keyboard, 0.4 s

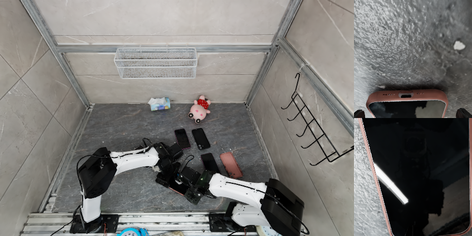R 77 864 235, -13 99 10, 61 0 80, 0. L -27 858 308, 20 97 -12, 50 0 87, 86. Camera 888, 0 77 64, 100 0 0

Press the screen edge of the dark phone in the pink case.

R> r1 L> a2 f7 s1 j1
